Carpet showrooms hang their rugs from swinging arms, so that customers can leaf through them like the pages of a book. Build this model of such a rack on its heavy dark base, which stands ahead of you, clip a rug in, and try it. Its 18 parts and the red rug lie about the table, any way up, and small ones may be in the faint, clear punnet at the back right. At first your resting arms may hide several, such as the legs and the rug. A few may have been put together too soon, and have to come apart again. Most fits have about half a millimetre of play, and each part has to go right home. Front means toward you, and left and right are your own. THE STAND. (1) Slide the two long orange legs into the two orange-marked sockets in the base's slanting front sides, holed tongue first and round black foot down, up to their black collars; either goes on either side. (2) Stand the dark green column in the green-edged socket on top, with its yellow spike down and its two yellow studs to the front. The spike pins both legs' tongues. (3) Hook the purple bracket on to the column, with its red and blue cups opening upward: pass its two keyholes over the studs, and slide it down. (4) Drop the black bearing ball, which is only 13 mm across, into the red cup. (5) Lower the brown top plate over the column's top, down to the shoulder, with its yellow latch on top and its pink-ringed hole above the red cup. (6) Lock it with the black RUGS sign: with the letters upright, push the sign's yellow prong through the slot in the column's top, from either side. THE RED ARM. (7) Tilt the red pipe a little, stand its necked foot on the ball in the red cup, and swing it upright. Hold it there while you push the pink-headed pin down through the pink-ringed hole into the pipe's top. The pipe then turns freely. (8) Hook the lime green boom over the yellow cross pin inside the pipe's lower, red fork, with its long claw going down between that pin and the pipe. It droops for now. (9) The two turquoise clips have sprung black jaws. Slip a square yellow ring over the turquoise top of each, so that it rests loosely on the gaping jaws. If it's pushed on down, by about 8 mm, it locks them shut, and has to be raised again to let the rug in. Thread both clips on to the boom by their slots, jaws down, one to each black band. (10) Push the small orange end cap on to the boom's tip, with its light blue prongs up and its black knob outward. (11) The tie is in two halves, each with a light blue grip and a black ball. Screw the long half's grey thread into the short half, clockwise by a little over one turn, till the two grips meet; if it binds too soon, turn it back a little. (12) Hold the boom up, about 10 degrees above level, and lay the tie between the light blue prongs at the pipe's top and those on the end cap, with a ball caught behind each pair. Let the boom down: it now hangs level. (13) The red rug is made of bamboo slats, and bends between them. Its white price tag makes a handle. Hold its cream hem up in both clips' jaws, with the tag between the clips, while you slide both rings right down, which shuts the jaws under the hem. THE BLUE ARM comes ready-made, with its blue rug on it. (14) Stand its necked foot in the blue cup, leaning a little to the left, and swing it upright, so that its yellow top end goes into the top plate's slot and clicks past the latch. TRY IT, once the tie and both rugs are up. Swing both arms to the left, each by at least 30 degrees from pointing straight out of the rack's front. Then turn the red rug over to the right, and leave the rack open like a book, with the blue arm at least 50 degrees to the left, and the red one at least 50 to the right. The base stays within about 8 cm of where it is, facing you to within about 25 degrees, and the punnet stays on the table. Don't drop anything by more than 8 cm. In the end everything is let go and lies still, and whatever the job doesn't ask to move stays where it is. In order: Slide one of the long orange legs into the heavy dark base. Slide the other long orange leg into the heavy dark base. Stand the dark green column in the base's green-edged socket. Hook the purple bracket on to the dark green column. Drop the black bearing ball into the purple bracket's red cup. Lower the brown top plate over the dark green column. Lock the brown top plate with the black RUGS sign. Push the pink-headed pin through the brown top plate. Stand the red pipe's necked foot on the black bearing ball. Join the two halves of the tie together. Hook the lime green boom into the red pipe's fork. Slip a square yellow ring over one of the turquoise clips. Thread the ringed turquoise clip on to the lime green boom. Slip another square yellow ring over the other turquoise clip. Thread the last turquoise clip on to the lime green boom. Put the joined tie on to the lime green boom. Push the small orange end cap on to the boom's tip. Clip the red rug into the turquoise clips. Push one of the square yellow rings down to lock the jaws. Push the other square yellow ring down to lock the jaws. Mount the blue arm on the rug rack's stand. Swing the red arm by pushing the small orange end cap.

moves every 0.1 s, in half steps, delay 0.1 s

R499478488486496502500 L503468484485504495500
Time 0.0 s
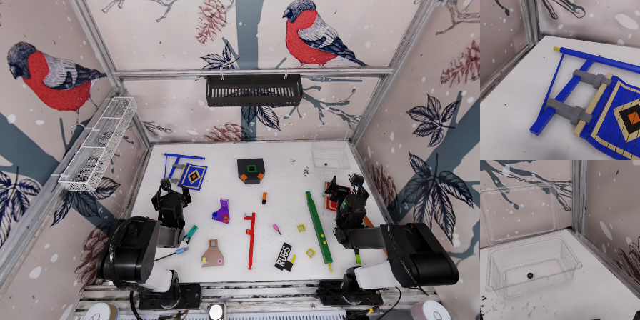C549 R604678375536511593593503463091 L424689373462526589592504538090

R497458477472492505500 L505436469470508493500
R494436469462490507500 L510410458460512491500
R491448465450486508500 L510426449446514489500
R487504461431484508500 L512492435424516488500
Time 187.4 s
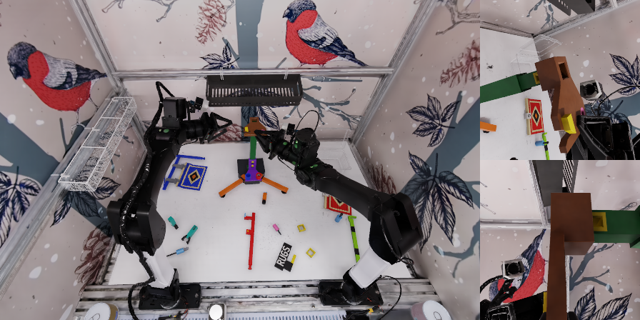C549 R511631394424500565501600502008 L487624395585529544543413475047

R500494500
R500494500
R500494500
R500492500
R500494500
R500494500
R500492500
R500494500
R500494500
R500494500
R500498500495498498493
R499502502491496496493
R499508502491496496493
R499514502495498498493
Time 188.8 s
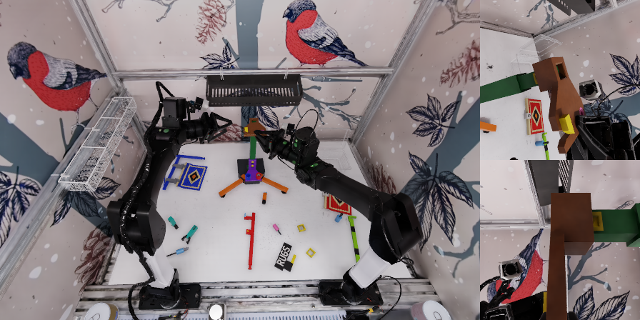C549 R511631394424502565502600499008 L487624395585529544543413475047

R499516502
R499520502
R499526502
R499526502
R499532502
R499536502
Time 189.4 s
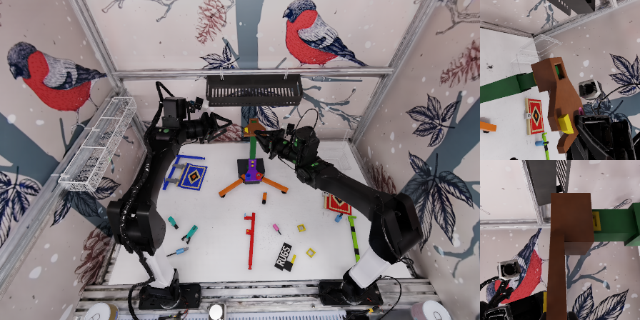C549 R511632394424503564502600498008 L487624395585529544543413475047

R499536502
R499538502
R499540502
R499538502
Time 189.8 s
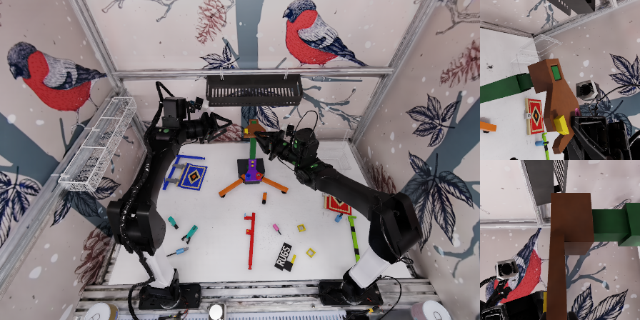C549 R511633394424502564502600499008 L487624395585529544543413475047

R498542504
R499544502
R499540502
R501532503
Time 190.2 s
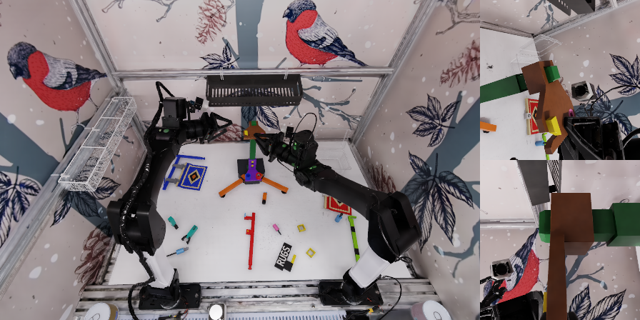C549 R511635394423502564502600499008 L487624395585529544543413475047

R501530503
R501528503
R501528503
R501526503
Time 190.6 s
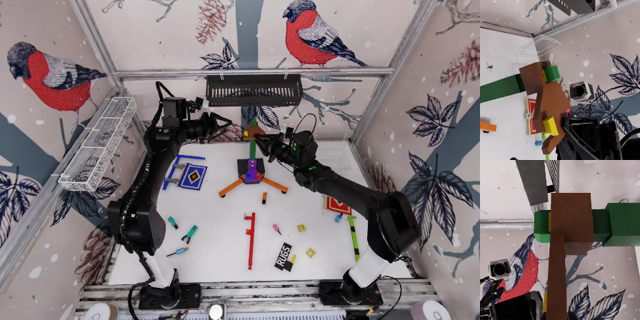C549 R511636394423502564502600499008 L487624395585529544543413475047

R500522500
R500516500
R500510500
R500508500
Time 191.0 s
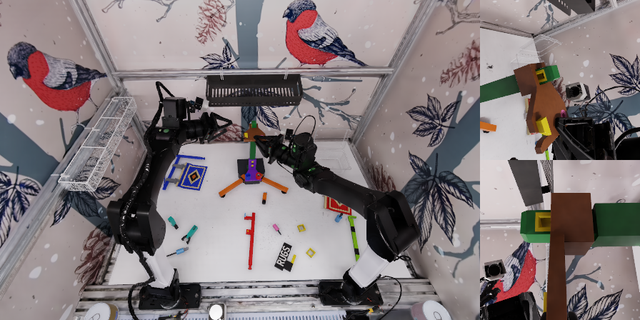C549 R511638394423502564502600498008 L487624395585529544543413475047

R500508500
R500508500
R500506500
R500506500
R500506500
R500506500
R500504500
R500504500
R500504500
R500504500
R500504500
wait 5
R498504499498500499518
R498502499498500499518
R498502499498500499515
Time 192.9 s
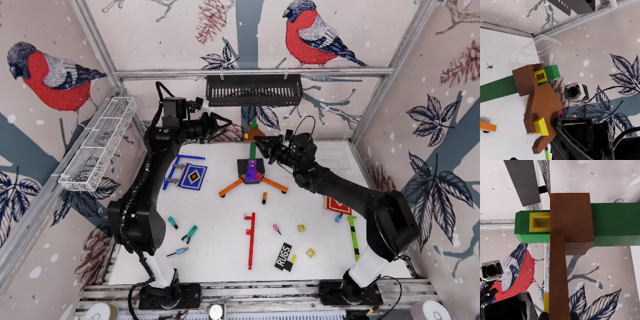C549 R511640394423504564503600497017 L487624395585529544543413475047

R500490500
R515482487505500502500
R529482474507500503500
R547484453503500499500
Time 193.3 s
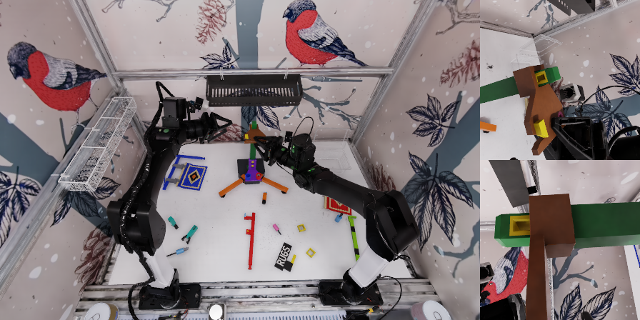C549 R511642394423506564504600495025 L487624395585529544543413475047

R561488438499498493500
R548488447497498492500
R534500443491496481500
R522512436487492470500
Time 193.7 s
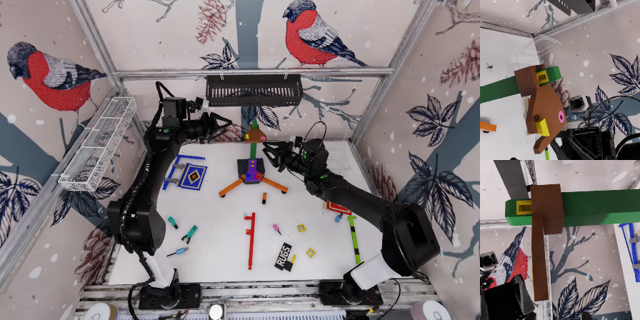C549 R519642387424510564506599492025 L487624395585529544543413475047

R525526426480492461507
R527530420479492458507
R527538420477492454507
R525540421477490454500
